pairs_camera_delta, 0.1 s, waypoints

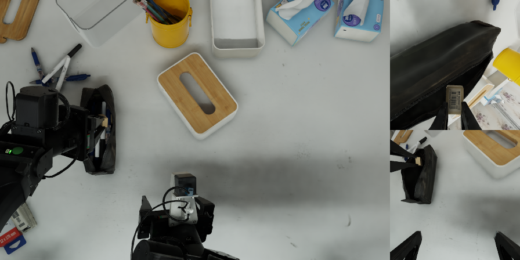R -51 136 730, -29 -51 81, 95 -4 32, 88. L -204 -14 796, 38 -25 89, 13 -94 -31, 14. Camera 868, 2 -23 -97

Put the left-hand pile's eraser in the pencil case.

R: position x=-1 y=+0 z=+0 rotation rx=-0.4 ry=+0.6 rz=+0.1 grip=+1 | L: position x=+3 y=+10 z=+21 rotation rx=-2.1 ry=-0.2 rz=-0.2 grip=-8
